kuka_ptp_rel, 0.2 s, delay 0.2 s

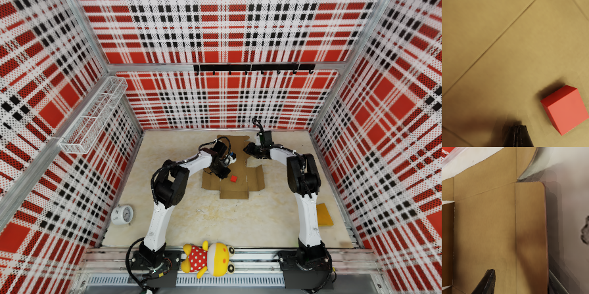R joints 12 135 97 -11 -22 31, 561 -126 24, 52 48 -71, -4 -82 -58, 39. L joints -31 129 96 -41 16 13, 397 12 16, 9 -38 -92, -73 -66 20, 0. Camera -108 27 882, 63 1 -77, 0 -100 -1

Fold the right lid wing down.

R: PTP_REL {A1 0.05, A2 -0.07, A3 -0.29, A4 0.49, A5 0.12, A6 0.09}
R: GRIP(40.0)
